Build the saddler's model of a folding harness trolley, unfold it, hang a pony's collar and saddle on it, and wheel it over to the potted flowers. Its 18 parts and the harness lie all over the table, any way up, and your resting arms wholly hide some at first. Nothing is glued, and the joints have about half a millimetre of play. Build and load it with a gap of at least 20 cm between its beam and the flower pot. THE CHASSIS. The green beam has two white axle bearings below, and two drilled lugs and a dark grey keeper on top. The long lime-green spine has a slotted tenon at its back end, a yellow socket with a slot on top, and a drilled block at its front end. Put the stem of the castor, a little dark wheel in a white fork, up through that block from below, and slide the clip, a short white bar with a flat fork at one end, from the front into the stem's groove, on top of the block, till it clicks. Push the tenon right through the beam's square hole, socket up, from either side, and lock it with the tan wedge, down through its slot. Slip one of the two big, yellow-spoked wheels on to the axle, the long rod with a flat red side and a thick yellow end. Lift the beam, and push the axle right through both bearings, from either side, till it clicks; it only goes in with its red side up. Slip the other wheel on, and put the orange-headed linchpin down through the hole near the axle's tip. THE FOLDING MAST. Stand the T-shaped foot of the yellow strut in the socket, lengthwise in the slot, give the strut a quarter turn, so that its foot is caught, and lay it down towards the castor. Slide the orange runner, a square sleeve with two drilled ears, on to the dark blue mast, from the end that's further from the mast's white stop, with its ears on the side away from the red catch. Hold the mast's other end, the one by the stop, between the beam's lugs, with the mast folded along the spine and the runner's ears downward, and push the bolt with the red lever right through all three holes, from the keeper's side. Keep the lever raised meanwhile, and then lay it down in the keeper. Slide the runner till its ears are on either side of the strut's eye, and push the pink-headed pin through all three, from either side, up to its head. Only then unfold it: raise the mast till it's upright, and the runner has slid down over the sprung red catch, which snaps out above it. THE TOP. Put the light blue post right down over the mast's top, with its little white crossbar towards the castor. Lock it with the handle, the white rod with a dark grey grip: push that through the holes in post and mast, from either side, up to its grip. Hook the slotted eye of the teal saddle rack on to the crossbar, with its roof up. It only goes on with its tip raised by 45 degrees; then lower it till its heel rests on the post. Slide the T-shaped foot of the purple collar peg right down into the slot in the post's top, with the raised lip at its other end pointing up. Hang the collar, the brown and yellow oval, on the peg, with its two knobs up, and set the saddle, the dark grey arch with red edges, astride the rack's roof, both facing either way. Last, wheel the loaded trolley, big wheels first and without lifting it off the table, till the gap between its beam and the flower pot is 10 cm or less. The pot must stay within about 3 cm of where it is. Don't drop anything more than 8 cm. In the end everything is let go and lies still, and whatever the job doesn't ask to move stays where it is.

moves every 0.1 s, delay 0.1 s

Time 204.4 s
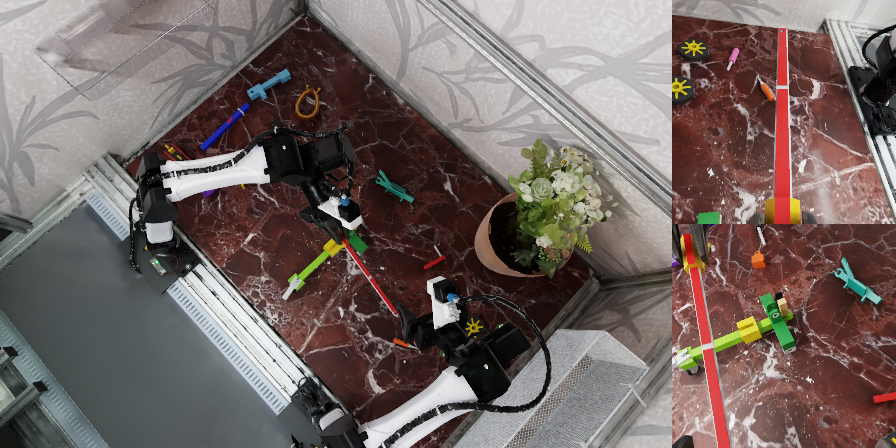C578 R542729256462561569592522532084 L505733286543551425423477441016

R525520485486513501500
R528525487486515500500
R531530488486518499500
R525526490489515500500
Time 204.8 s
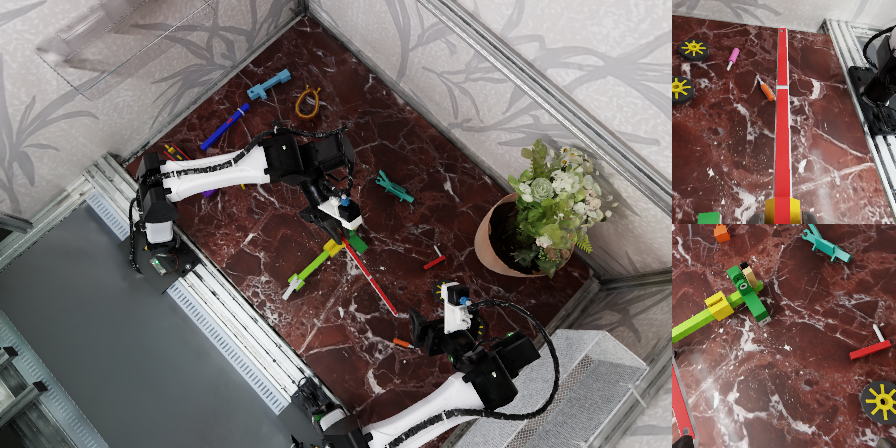C578 R550734252472570566596522517084 L505733286543551425423477441016

R525532491489518499500
R526534494489520498500
R527541496488523497500
R529539498489525494500
